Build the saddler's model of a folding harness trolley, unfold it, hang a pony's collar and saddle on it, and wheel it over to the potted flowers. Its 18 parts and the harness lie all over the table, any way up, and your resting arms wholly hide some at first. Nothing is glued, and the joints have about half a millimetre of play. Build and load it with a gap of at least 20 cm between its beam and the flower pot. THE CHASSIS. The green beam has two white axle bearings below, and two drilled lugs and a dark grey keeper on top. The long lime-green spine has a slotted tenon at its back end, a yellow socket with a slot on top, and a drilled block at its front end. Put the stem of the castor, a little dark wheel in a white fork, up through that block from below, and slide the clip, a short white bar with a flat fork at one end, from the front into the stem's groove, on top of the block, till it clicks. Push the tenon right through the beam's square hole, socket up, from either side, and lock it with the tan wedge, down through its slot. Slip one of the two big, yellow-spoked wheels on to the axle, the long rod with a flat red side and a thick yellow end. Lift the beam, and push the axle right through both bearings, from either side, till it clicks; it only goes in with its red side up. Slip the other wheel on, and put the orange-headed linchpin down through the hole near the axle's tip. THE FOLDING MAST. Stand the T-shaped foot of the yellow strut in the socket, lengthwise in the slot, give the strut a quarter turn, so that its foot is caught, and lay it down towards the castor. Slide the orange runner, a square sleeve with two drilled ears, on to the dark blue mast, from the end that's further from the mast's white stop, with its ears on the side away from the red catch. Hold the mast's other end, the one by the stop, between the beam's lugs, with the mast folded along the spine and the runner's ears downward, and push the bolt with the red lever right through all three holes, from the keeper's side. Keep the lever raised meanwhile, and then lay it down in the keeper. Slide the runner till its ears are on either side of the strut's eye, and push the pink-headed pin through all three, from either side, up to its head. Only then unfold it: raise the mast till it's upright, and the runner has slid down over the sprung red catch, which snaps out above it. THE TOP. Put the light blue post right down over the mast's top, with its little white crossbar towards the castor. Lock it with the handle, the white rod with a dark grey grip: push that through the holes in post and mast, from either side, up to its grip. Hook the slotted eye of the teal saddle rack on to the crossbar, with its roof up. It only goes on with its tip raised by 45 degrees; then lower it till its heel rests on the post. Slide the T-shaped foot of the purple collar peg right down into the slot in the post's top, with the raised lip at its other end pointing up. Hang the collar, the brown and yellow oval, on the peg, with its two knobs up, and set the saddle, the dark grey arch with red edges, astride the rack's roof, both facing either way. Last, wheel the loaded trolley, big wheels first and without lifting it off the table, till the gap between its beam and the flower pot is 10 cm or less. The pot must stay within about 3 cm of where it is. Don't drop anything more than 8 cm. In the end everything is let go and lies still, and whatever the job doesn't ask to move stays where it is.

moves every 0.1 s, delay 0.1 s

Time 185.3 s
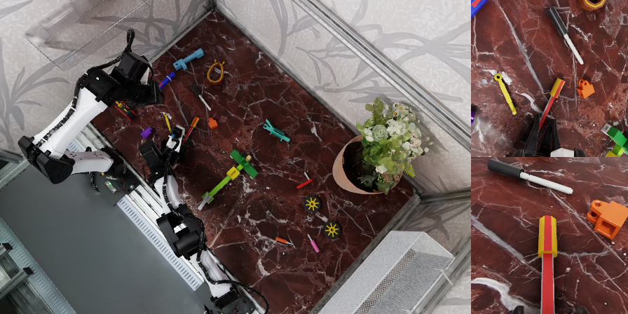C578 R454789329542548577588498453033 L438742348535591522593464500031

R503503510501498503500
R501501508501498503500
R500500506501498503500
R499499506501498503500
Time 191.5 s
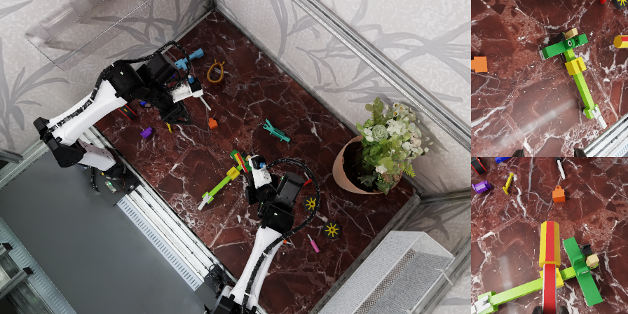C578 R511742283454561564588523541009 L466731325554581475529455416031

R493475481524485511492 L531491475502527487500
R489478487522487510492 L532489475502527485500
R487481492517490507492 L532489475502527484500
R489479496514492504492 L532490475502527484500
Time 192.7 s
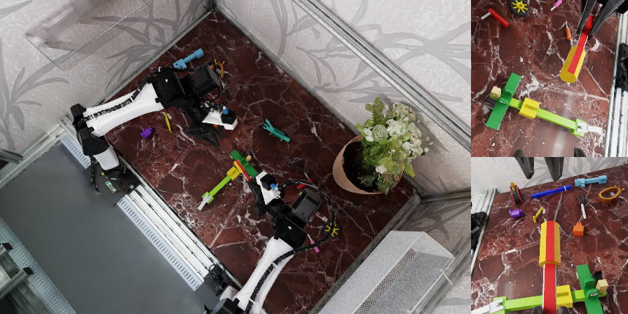C578 R511734277438537570578519559009 L491729306551565443454464419031

L516492483498517486500
R500502501 L516493483498517487500
R501502501 L512495485498513490500
R501502501 L510496486498512490500
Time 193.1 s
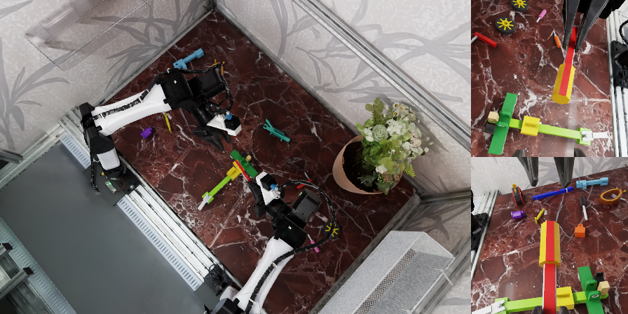C578 R511734277438536569578519560009 L495728303549560437441470425031

R501502501 L509495487498512490500
R501502502 L510496486497513490500
R501501502 L511497486497514490500
R501501501 L509498486497514490500
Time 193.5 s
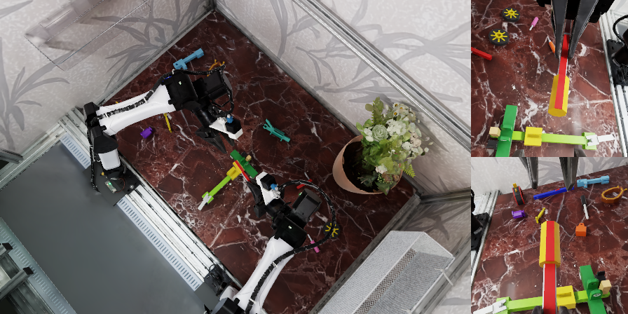C578 R511735277437536569578521560009 L497728301548557433433475430031

R501500501 L507497486497514490500
L504497488496511492500
L502497490496508495500
L500497491496506497500
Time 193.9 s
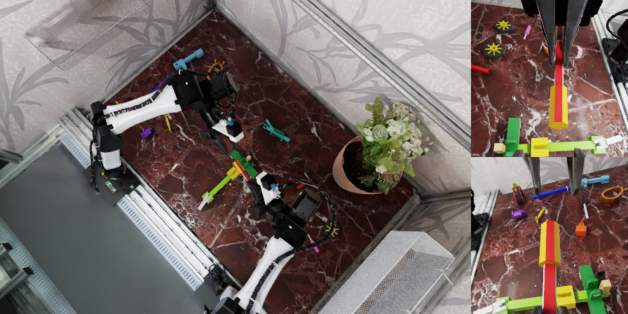C578 R511735277437536569578521560009 L499728299546553429425481437031

L500497492496505498500
L500498492496504499500
L501498492496504500500
L501499493496503500500
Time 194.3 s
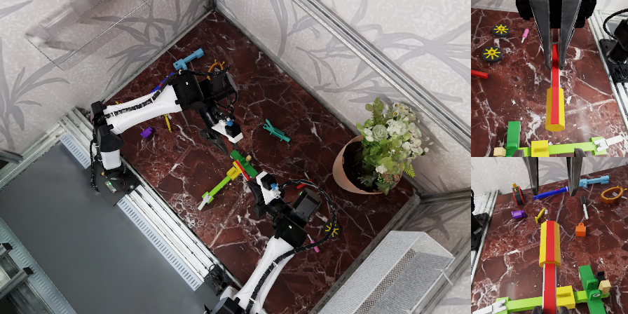C578 R511735277437536569578520560009 L499727298546552428423482438031

L501500495497502500500
L499500498
hold
hold
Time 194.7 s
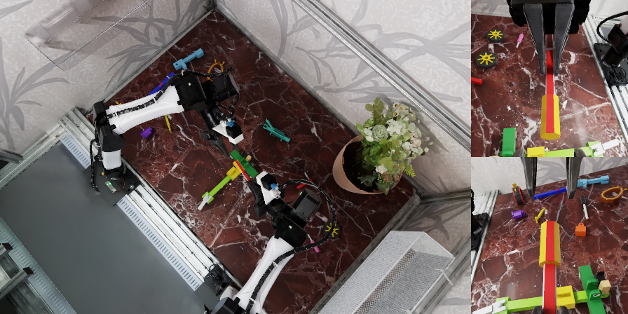C578 R511735277437536569578520560009 L499727297544550425422481441031

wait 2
L502503497
L504504494
L506506491500500502500
L507506490
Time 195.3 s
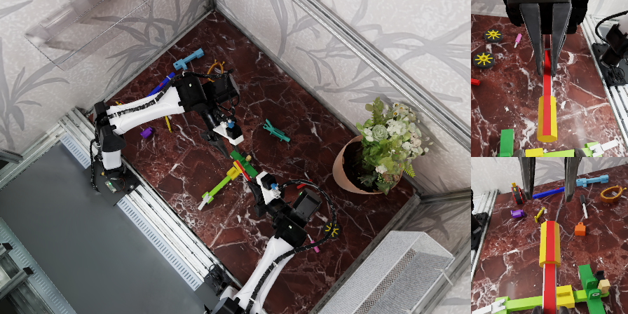C578 R511735277438537569578520559009 L499727296543549425421480442031

L508506491500499502500
L509509493501498503500
L510509494501498503500
L510511494501497503500
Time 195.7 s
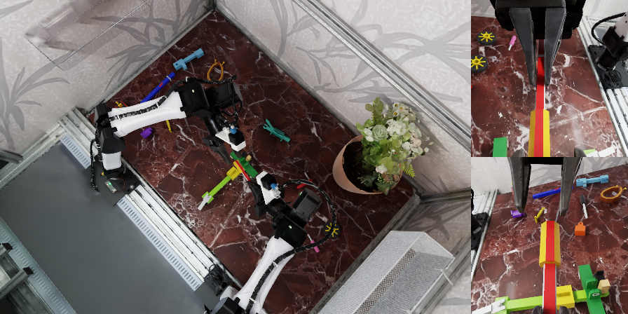C578 R511735277438537569578520559009 L501728292542549423420479443031

L510512496502497503500
L509512497502497502500
L510510498503497501500
L509511498503497501500
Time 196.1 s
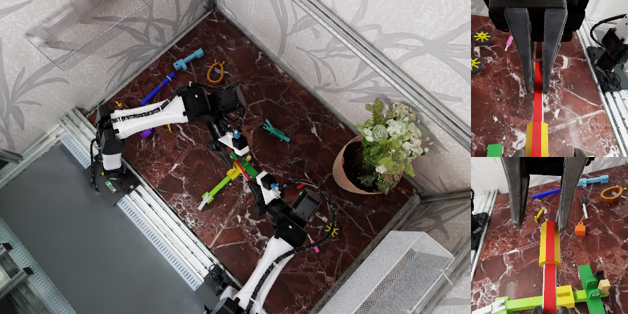C578 R511735277438537569578520559009 L502730289541549423421477444031

L508508499503497500500
L508508499503497500500
L507507499503497500500
L507506498503497500500
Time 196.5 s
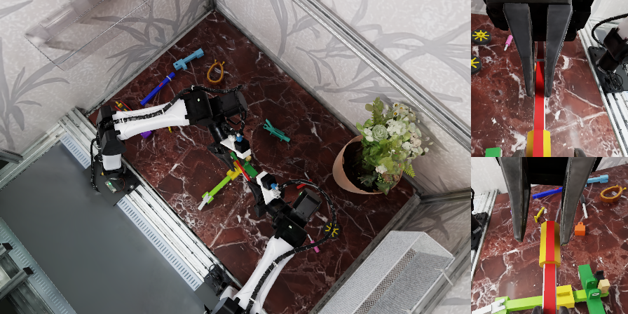C578 R511735277438537569578520559009 L503732287541549423421476444031

L507505499503497500500
L506503501503497500500
L505502502503497499500
L505502504503497499500
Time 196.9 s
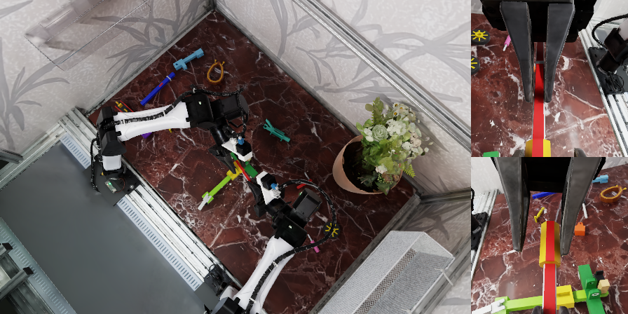C578 R511735277438537569578520559009 L504733286540549423421476444031

L504502503503497500500
L504501503503498499500
L503501503503498500500
L503501503503498499500
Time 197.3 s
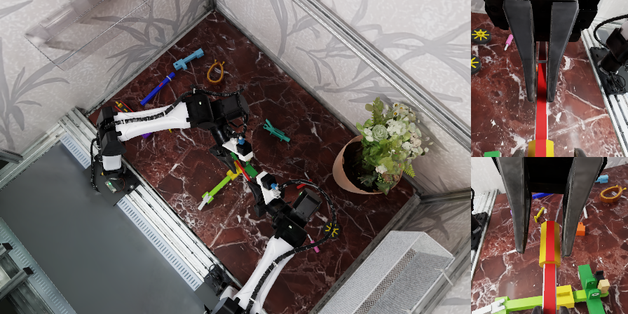C578 R511735277438537569578520559009 L505733286541549423422476443031

L502500502
hold
hold
L499498500
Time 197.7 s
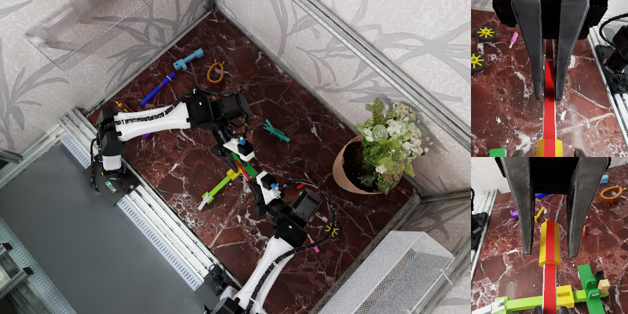C578 R511735277438537569578520559009 L506734287542551425422477441031

L498498499
L498497499
L499497499
L499496500
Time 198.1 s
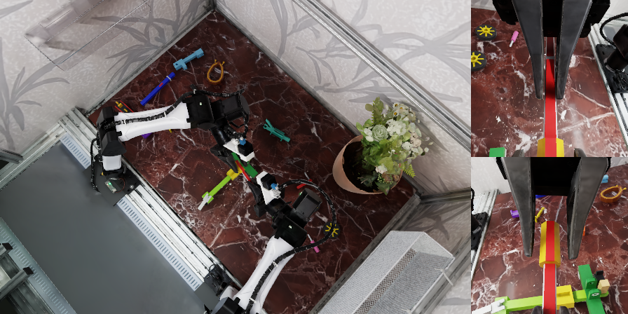C578 R511735277438537569578520559009 L506735287542551425423477441031

L499496500
L499494500
L498493500
L499495500
L499496500
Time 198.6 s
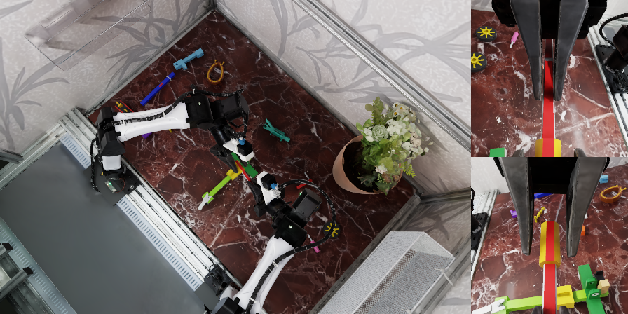C578 R511735277438537569578520559009 L505734287542551425422478441031

L499497500
L499497500
L499497500
L500497500
L500497500
L500497500
hold
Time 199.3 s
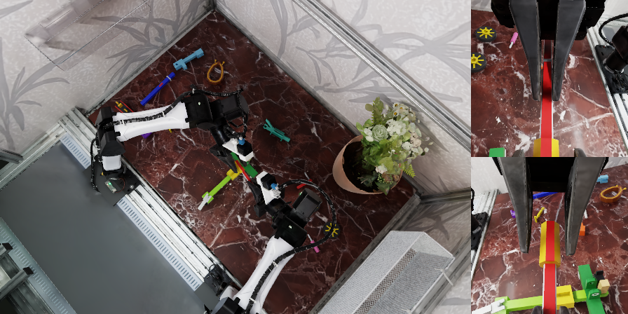C578 R511735277438537569578520559009 L505733286542551425422478441031

hold
L500499500500500500482
L500499500500500500482
L500499500500500500490
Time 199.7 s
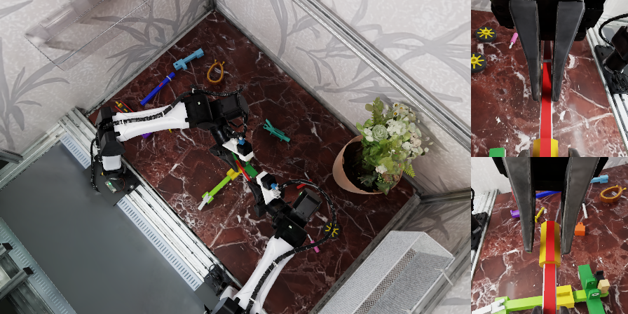C578 R511735277438536569578520560009 L505733287543551425423478441020

hold
hold
hold
L500500499499500500483
L500500499499500500483
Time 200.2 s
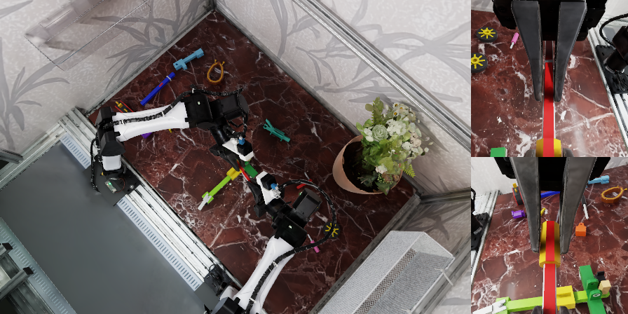C578 R511735277437536569578520560009 L505733287543551425423478441016

L500500499499500500484
L500500500499500500484
L500500500499500500484
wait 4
R501500500500500499514
R501500500500500499514
R500500500500500499512
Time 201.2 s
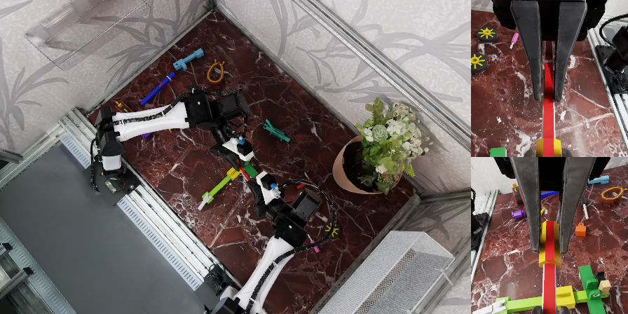C578 R511735277438536569578520560015 L505733287543551425423477441016

hold
L500502501
L501502501
L501502500
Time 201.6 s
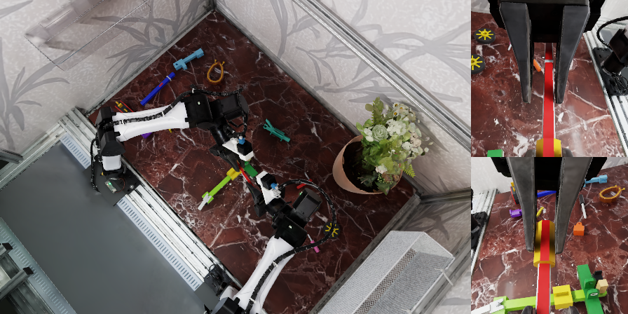C578 R512735277438537569578519559021 L505733286542550424423476441016

hold
R501499498
R502499496
R503498494
